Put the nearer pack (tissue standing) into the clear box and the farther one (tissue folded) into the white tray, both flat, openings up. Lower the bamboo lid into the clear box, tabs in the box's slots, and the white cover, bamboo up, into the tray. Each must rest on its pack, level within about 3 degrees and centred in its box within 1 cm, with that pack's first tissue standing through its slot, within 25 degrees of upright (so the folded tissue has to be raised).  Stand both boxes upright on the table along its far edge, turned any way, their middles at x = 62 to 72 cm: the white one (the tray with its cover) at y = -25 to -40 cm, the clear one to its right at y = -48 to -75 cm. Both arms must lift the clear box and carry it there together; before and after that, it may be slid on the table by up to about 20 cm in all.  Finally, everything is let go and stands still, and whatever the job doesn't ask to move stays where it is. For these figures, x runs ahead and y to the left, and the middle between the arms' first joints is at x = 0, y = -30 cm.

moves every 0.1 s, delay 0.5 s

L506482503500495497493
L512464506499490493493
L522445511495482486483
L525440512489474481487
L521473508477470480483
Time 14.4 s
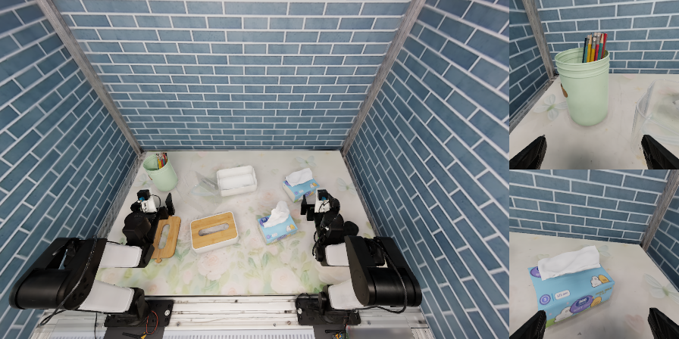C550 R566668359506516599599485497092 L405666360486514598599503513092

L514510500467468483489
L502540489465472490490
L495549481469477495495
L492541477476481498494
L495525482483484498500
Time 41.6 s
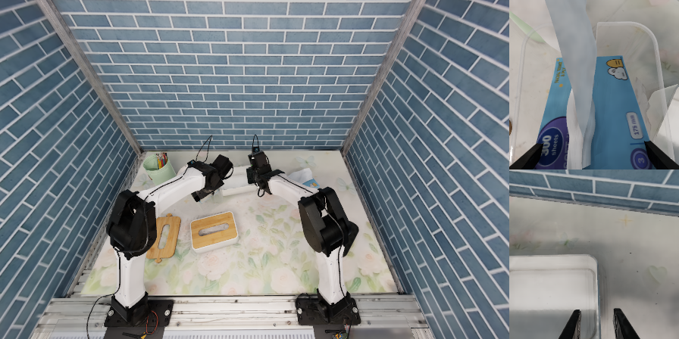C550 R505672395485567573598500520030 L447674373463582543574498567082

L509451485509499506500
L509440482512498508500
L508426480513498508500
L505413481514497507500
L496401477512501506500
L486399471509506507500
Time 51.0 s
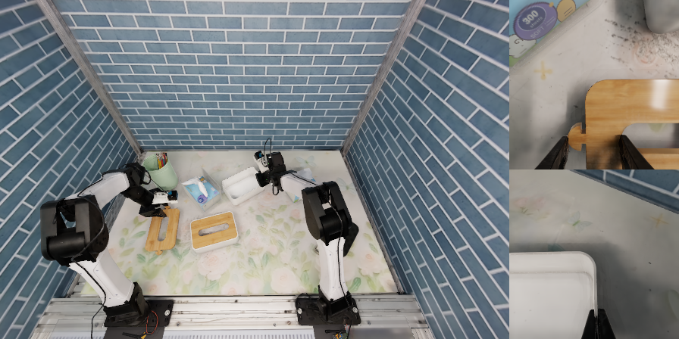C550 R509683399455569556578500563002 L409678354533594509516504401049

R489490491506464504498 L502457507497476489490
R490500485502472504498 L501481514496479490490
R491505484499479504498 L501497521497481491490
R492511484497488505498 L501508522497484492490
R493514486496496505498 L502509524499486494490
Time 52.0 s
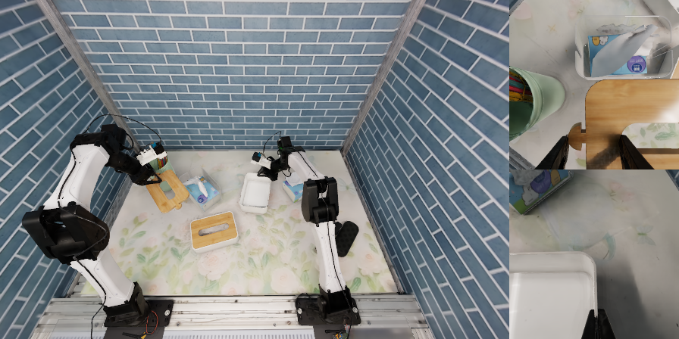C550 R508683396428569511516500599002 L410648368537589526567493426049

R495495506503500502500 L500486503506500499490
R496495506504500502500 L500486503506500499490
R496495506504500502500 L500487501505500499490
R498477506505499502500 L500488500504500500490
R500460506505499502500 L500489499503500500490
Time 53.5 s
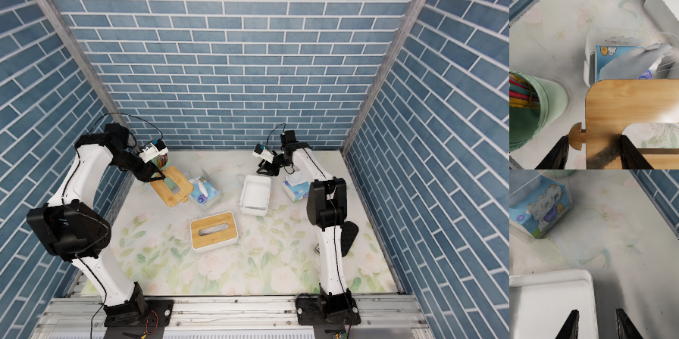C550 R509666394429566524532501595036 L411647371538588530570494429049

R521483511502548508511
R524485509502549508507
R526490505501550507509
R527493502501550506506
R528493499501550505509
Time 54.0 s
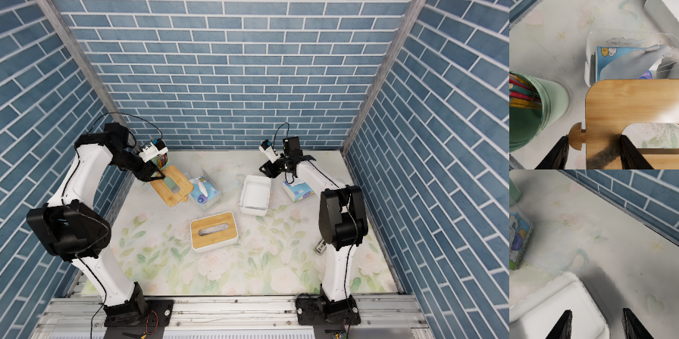C550 R514663394447565554575507566050 L411647371538587531570495429049

R531494497501550505507
R533494494501551505511
R534496491500551504508
R534492489501551504508
R532489489502551504505
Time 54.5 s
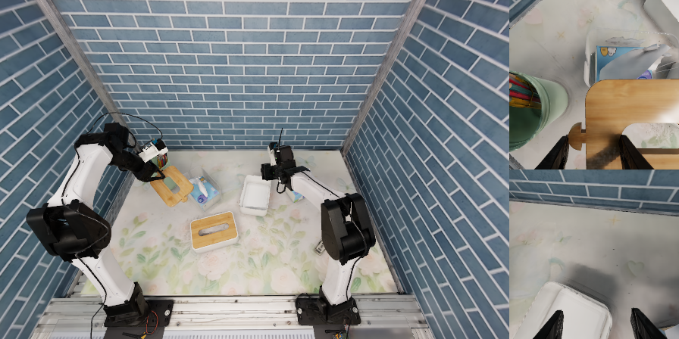C550 R520665392479568571598513516064 L411647371538588530570494429049

R534496484501551503505
R536507476498550502500
R538516467496548501510
R539519461496546500509
R539521467496539498507
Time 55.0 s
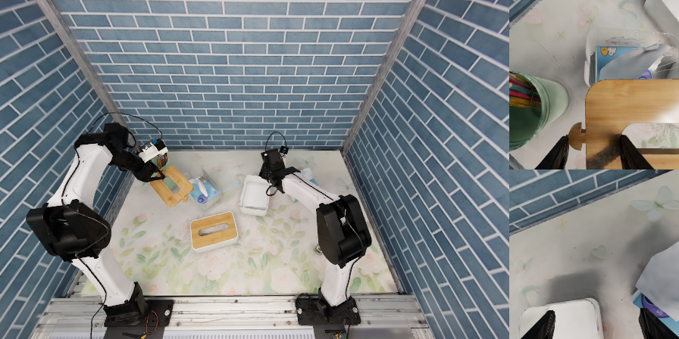C550 R527663388515569570590520461078 L411647371538588530570494429049

R539522475497532496500
R537522490498521495500
R537520500498513494500
R530514504499507494500
R520510502499504493500
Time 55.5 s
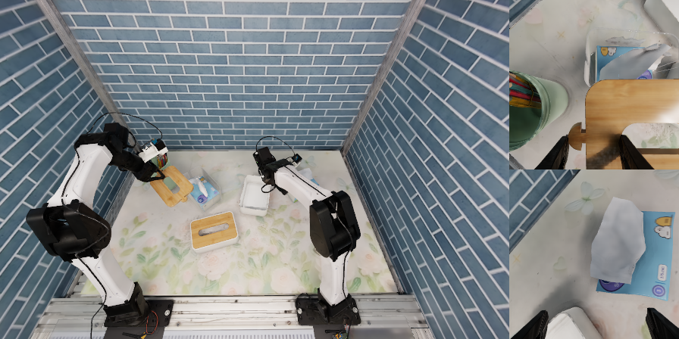C550 R537667379544575550555521419089 L411647371538588530570494429049

R511507501499501493500
R508506500499501494500
R508506500499501494500
R508506500499501493500
R507505499499500494500
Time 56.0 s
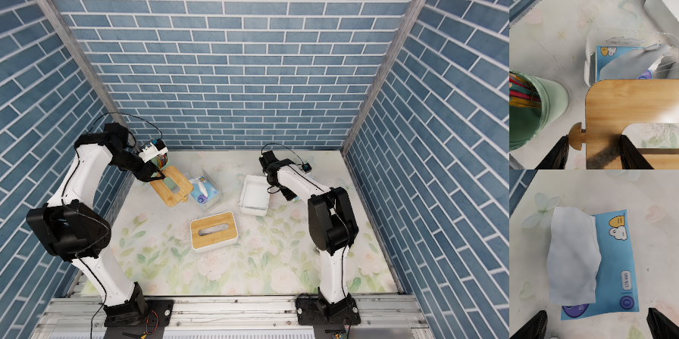C550 R546673377551576539540520410090 L411647371538588530570494429049

R505503499499500496500
R503500500
R501498501
hold
hold
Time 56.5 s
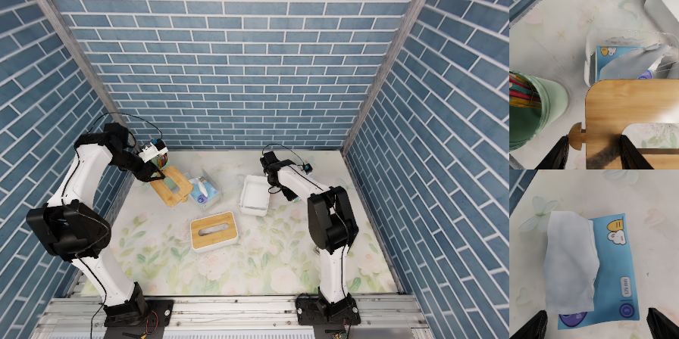C550 R547674377554575539540518410090 L411647371538588530570494429049

hold
R499504502 L507497508
R499509502501499500500 L514494515501500500490
R499513502 L521494522
R500515501 L527498522499500500490
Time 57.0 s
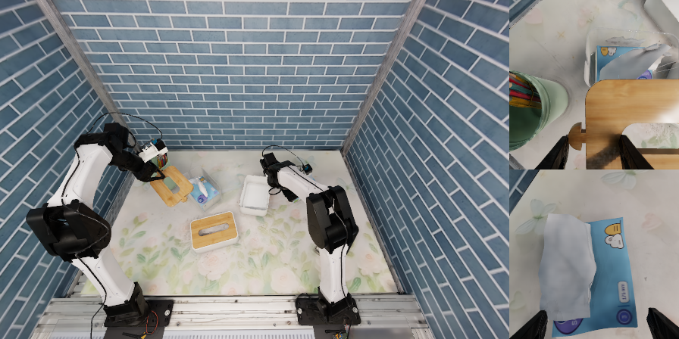C550 R548674377556573539540517410090 L411647371538588530570494429049

R499513505 L527503520
R497511509 L523506517497499501490
R497510509499499500500 L519507514496498501490
R497507509498500499500 L518507513497498501490
R499507507494500498500 L518508513497499501490
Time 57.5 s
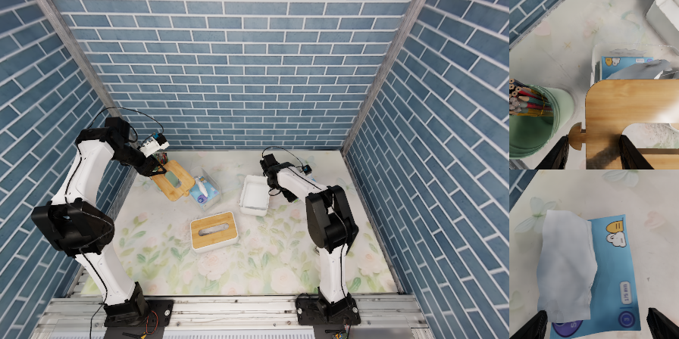C550 R548677377555573539541517411090 L414643378538586534570498428049

R501511503490500496500 L518509513497499501490
R503513497488500495500 L518508514497499501490
R505513494488500495500 L518509513497499501490
R505503494491500496500 L514510508496499501490
R503493495495501498500 L510511503496499501490
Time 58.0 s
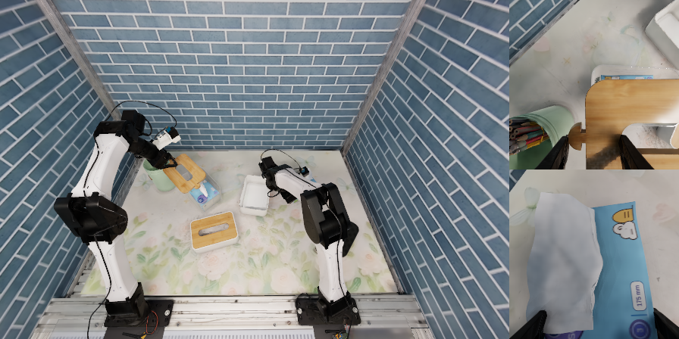C550 R547682380556573538542514410090 L422643384538586534570497428049

R503490497498501499460 L506517499495500501490
R503491497499501499460 L503522497496501502490
R503494497499501499460 L504525498496502502490
R503494498499501499460 L504520501499503502490
R503494498499501500460 L505506505504504501490
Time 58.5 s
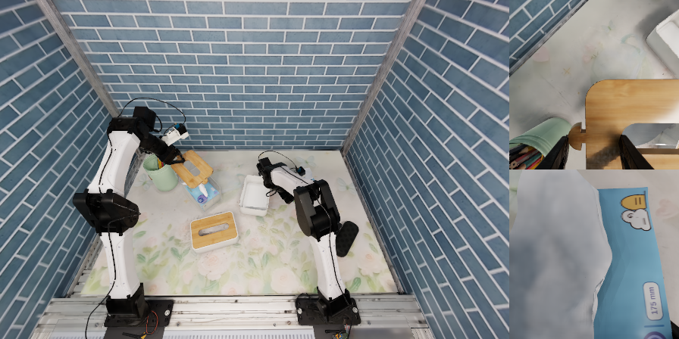C550 R547687380560575530543502410090 L427644390538586533570497428049

R502494498499501500460 L506504506506504501490
R501477501501501500490 L506505504505504501490
R500461504504501501490 L507504503505504501490
R498449503505500502490 L506500503506503500490
R499443497504499502490 L507500503507503500490
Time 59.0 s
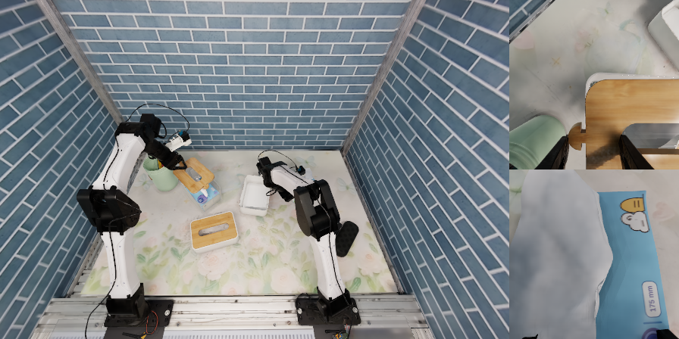C550 R547686380560575529543500410074 L427653388537589526569492428049

R494432479504493501490 L507500502508502497490
R488423465504488501490 L508499504509502494490
R476419454504479501490 L508496505510502492490
R464423450503472501490 L509493507511502490490
R453442455501465499490 L507489507510501492490
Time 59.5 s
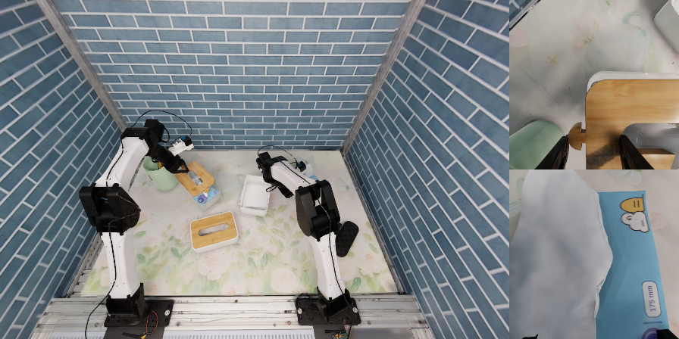C550 R547678380560575529543500410074 L427660389537590524568492427049

R447459462500461498490 L505487506508501494490
R441479470499458498490 L505488506507501496490
R435489478499457499490 L505490503505501497490
R429508493500459501490 L504491501504501498490
R424523505501462502490 L504491500503500498490
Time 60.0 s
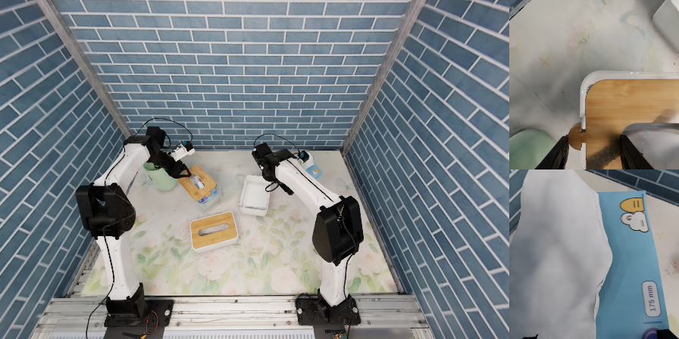C550 R538648366549573548564507424074 L428664388543586528566490426049

R437533510501470502490 L503491500503500498490
R449535511500477502490 L503491500503500499490
R465523510500485503490 L502493500
R475510508502491505490 L501498500
R482499506503494506490
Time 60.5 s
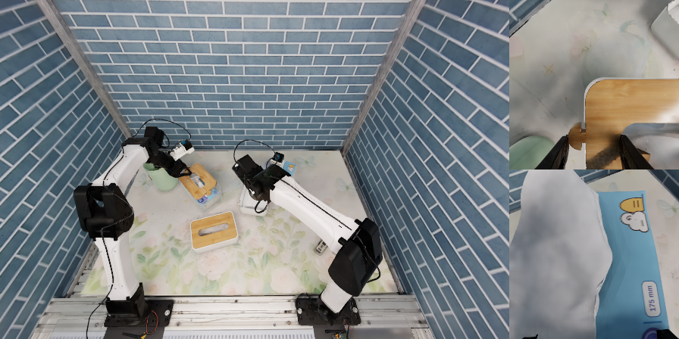C550 R516647356525574562593498464074 L429664390545584530566491425049

R485497505503496506490 L501503499
R486498503503496506490 L501502499
R487498503503497506490 L501502500
R488498502502497505490 L500502500
R491497501502498504490
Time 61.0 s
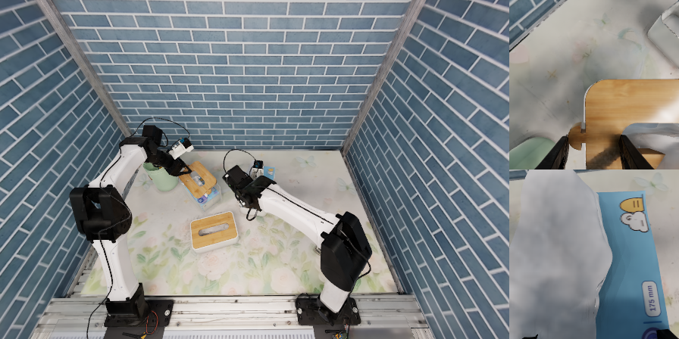C550 R507656358517575564598494481074 L429661390546582533566493425049

R495496501502499503490
R498497501
R501497500
R501497500
R502497499
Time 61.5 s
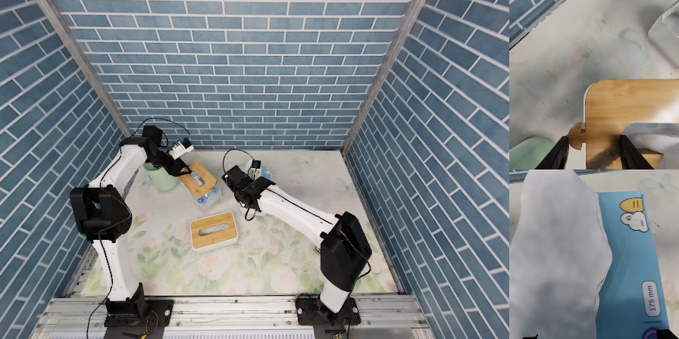C550 R504656358512575565599498484074 L429661390546582533566493425049

R502497499
R502497499
R501497500
R501498500
hold
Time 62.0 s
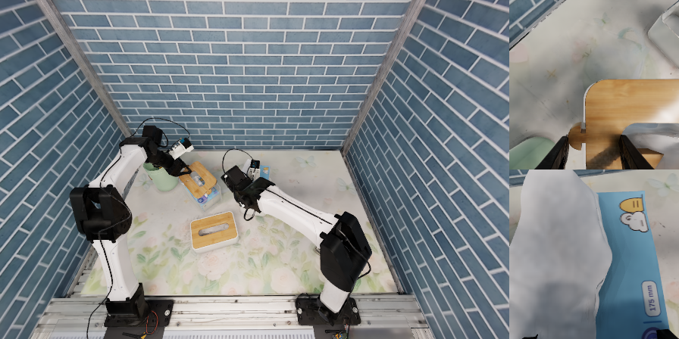C550 R503657359511575566599499484074 L429661390546582533566493425049

hold
hold
R501511503 L500506500
R502522505 L500510500
R503534508499500499490 L499513500
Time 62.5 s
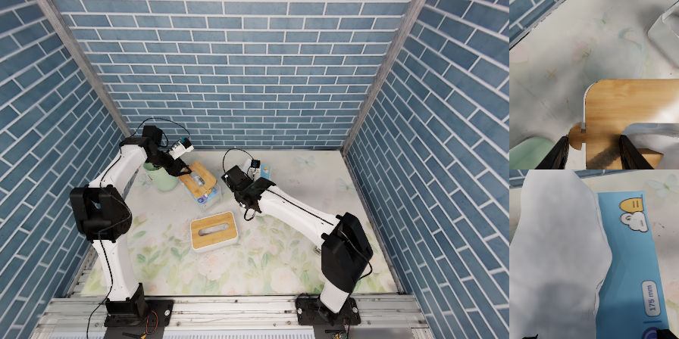C550 R503656358511574566599500484074 L429661390546582533566493425049

R501539510 L498515501
R499543512 L498513502
R498550512 L498512503
R497551510 L499511503
R497547509 L499510503
R496538509 L500509501
R497533508 L500508499
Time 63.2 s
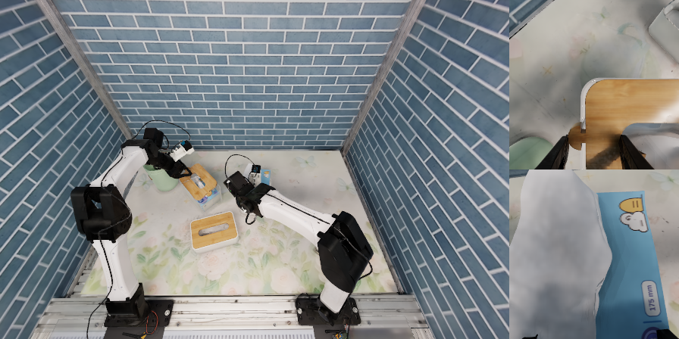C550 R504665359511574566599499484074 L429664389546583531566491425049

R497526507 L502506499
R498522506 L502504498
R499515505 L502502498
R501511504 L501500497
R502511502498501499514 L501500498
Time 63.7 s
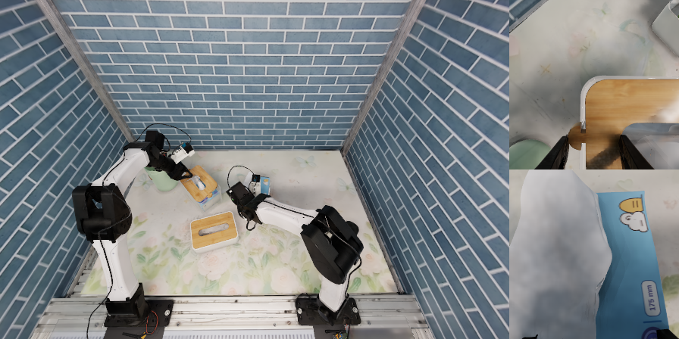C550 R504679360511575566599499485074 L429668389546583531566492425049

R502512502497501499511 L500501498
R502512502497501499510 L500503498
R502512502497501499500 L500505499
R503508506 L500506499
R503503509 L500507500
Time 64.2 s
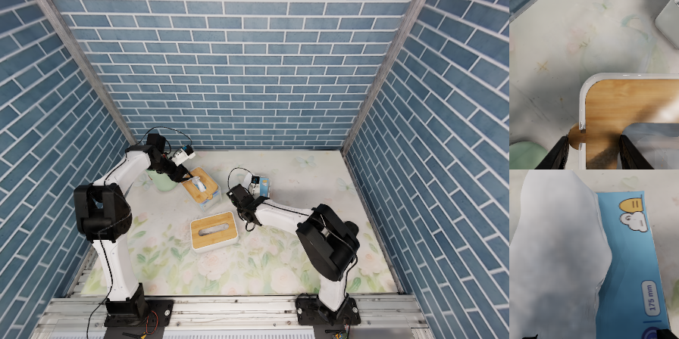C550 R503681361510574567599500485075 L429671389546583531566491425049

R502496512499500500500 L500506500499501507490
R502492512501499499500 L500506500496501513490
R502491510501499498500 L500507501494501519490
R502490509502499498500 L500510500493501520490
R502489508 L497515497492500516490
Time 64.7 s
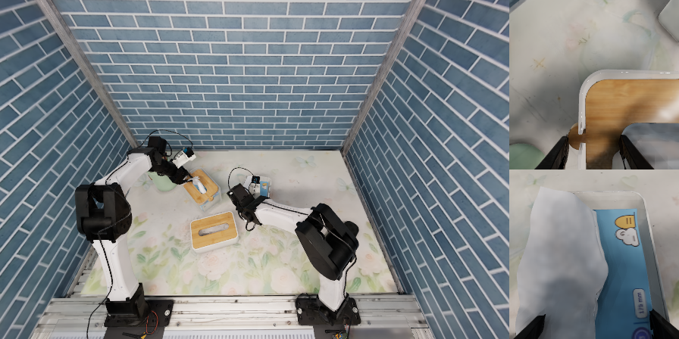C550 R504682362511574566599500484085 L429673388546583531566491426049

R504489507 L495517495492500512490
R504488506 L495517495494499509490
R504487505502500499500 L496516496494500508490
R504486504 L498515497496500507490
R504488503 L499514498496500506490
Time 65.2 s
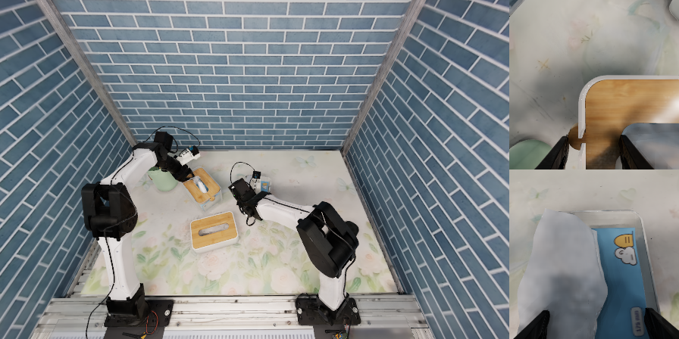C550 R504678366510573568599500484085 L431672390533590529566500425049

R503488502 L499515498497500504490
R502488502 L499516498497500503490
R502488501 L499515498497500503490
R502488501 L499515498497500503490
R502488501 L500515498497500503490
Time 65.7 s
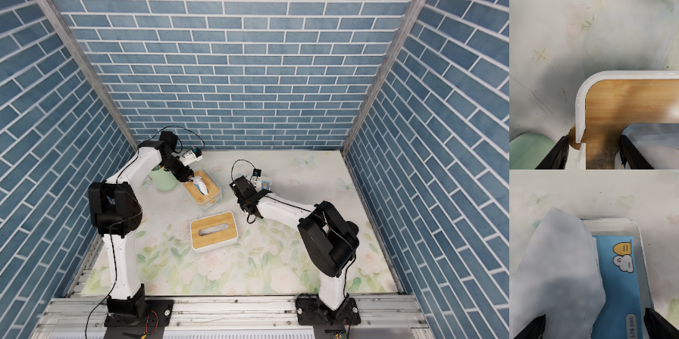C550 R505677367511572568599500485085 L430674390526593525566502425049

R501489502 L499514498497500502490
R501493502 L499514498497500502490
R502498501 L500512498498500502490
R502501499 L500508498
R501502499 L500504499
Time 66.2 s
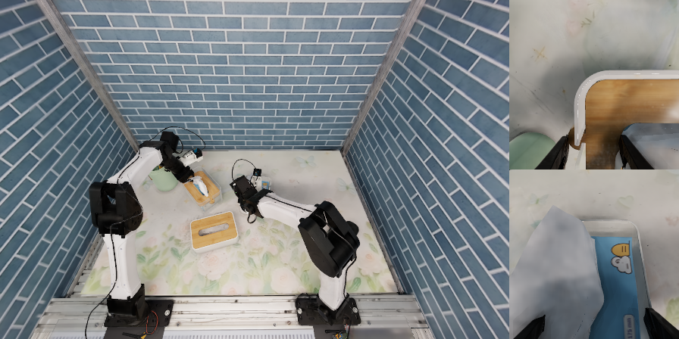C550 R505676367511572569599500485085 L430675389526593525566502425049

hold
hold
hold
R499496500502500500476 L499501501499500500514
R497491501503500499476 L498501502500500500508
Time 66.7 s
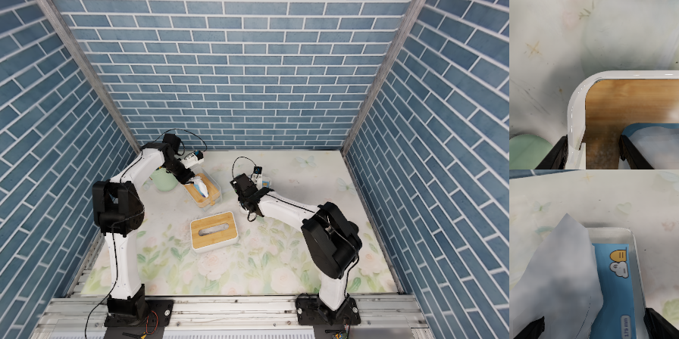C550 R506674368511571569599500484085 L430678389524594523566502425049

R496487501504500499460 L499500502500500500507
R495484502504500500472 L499498502
R495483502504500500460 L497486502501500500500
R494483501504499500475 L496474501503500500500
R494488499503499500483 L493462500503500499500
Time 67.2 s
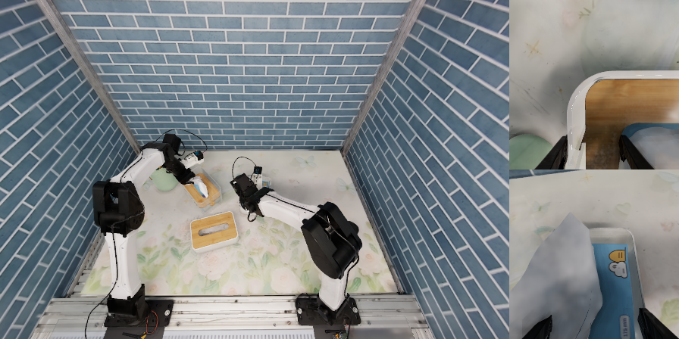C550 R506673368512571570599499484062 L430679389524594523566502425058

R495493498501499500495 L489454497503500499500
R495496499 L486444491504501499500
R495497499 L483439485504501499500
R494497499 L487439458505502497500
R494497499 L493435436508505494500
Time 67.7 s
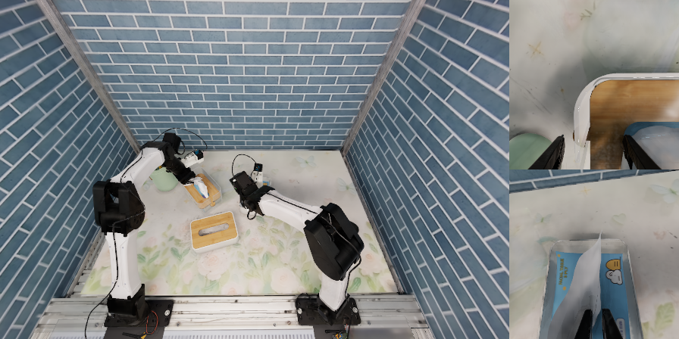C550 R506669369513567573598499483007 L429676390523594523566502425057

R495498499501499501530 L503440417511508490500
R496499499501499501530 L510445419516511487500
R498500500500500500517 L518468426518515484500
L523486431519518481500
R498494488501500501500 L532504438519522478500
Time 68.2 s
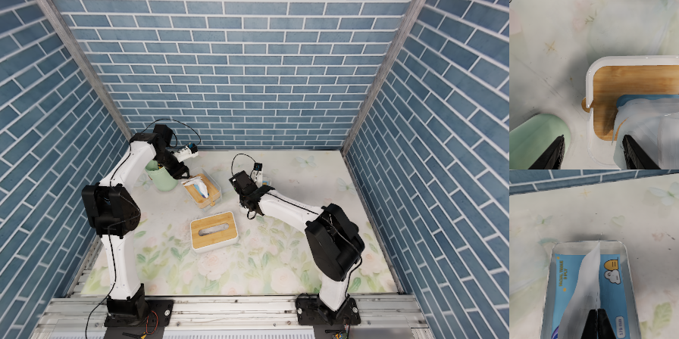C550 R506668369513567573599499483002 L425662380524595522565502424057

R496490476502500502500 L538511443520524475500
R498486462502499502500 L549523471519524475500
R502488454501499501500 L556533495518522475500
R521483454506491502500 L551532513513517479500
R537477456511483504500 L543527518508512483500
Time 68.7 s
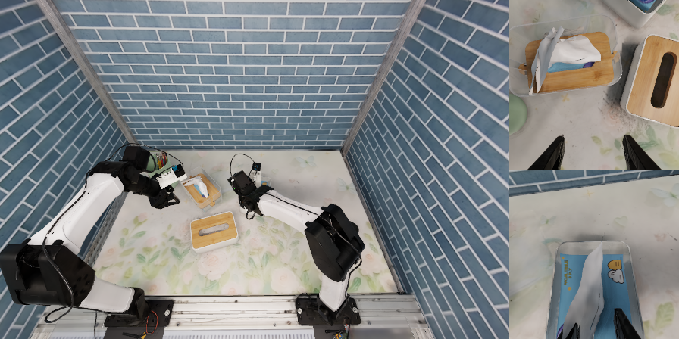C550 R505667368512567573599500484031 L431656343543586527552500415057

R551473456516473503500 L526505520509506488500
R548464461520466504500 L516491516509503491500
R541473463520462500500 L509485511508502493500
R534485462517460495500 L506486506505501494500
R518512470506463490500 L505488504504501495500
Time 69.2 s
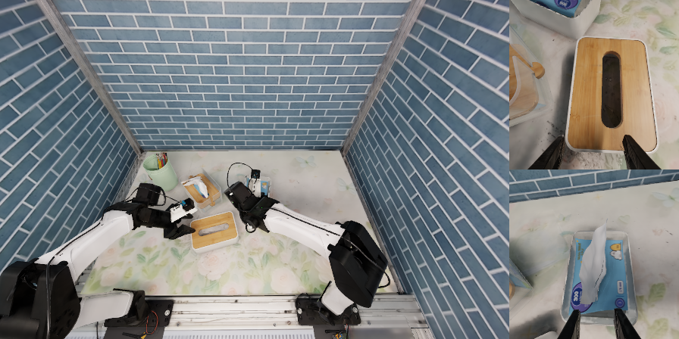C550 R508659350503562578600504494031 L447676332567572518531494405057

R506535477496466487500 L505489503503501495500
R491541485490473488500 L504491502503501496500
R486537487490479492500 L502492501502501497500
R486522490493486497500 L501494501
R489516494495490499500 L500496501
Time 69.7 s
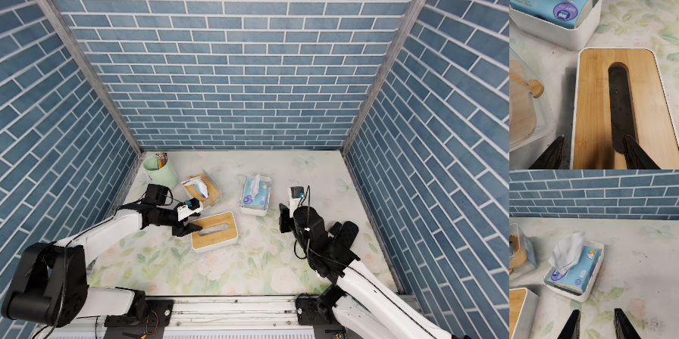C550 R534644335474538589597505526031 L450676336571567520529498404057

R493515495496493500500 L499497501
R494514497496495500500 L499498501
R497512498497497500500
R498506500
hold
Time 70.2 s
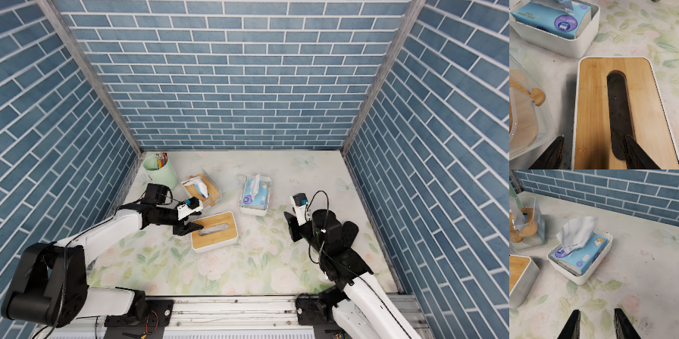C550 R533651332462546580590498544031 L451674336574564520528498404057

hold
R501498501
R501498501
R501498501
R500498501
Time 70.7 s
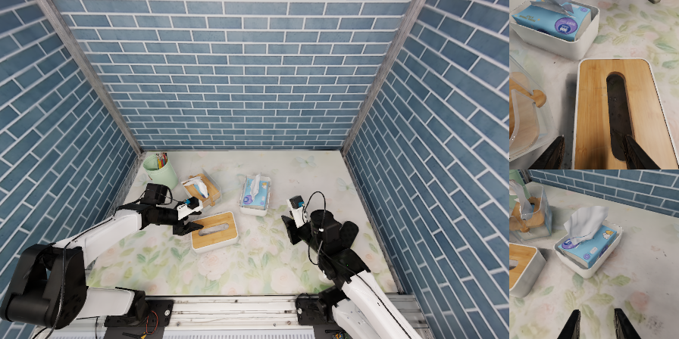C550 R531655331458550576587500548031 L451674336574564520527499404057

R500498501
hold
hold
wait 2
L502505501
L505509502
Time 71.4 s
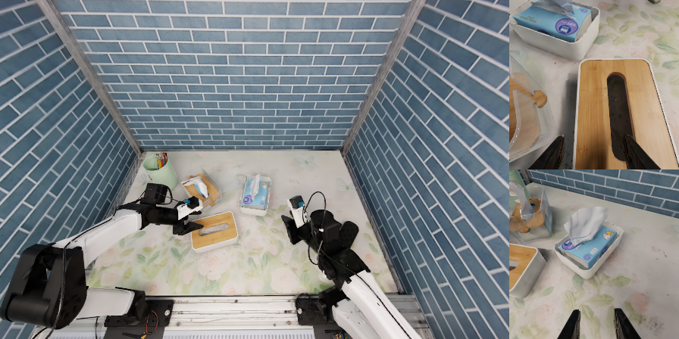C550 R531655331458549576588500548031 L452673336574564520527499404057

L506514504
L508518504500499501500
L506522502
L504522501498498502500
L502521501498498502500
L501521501
L501521500
L501521499
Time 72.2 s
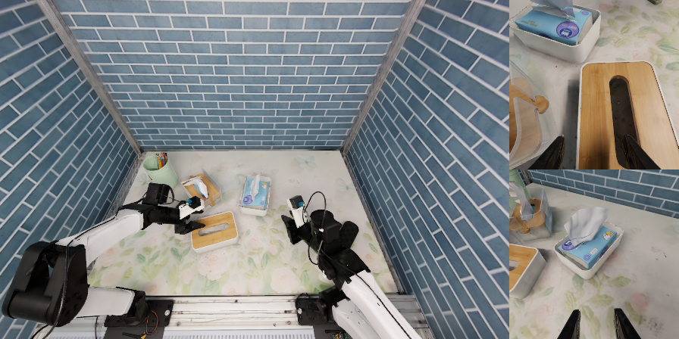C550 R531655331458549577588499548031 L454675337575563521527501404057

L502521499
L502522499
L501516499
L499509498
L499506498499498501460
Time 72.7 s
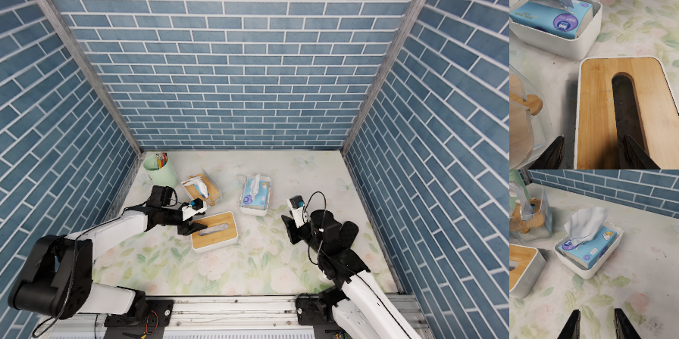C550 R531655331458549577588499548031 L454679338574564522527501404057

L499506498498498501460
L499507498499499501460
L499507498499499501460
L499507498499499501460
L499507498
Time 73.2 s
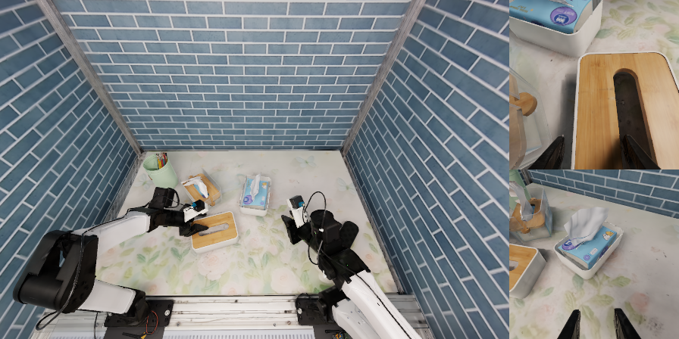C550 R531655331458549577588499548031 L455681338574564521527500404044

L499507498
L498506498
L498506498
L499488500501499501490
L500471502503499501490
